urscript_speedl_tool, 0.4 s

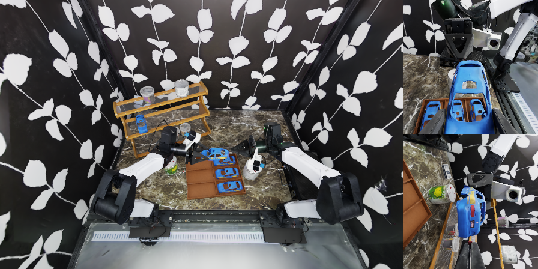R 151 629 398, -99 15 -5, -16 -97 18, 2. L 26 640 385, 99 11 -10, -8 -16 -98, 50. Camera 873, 1 79 61, 100 -1 0

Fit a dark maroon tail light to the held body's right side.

speedl(in_tool([-0.001, 0.000, 0.001, 0.00, 0.00, 0.00]), a=5) # right
rq_move(255) # right
speedl(in_tool([0.000, 0.000, 0.000, 0.00, 0.00, 0.00]), a=5) # left
rq_move(235) # left
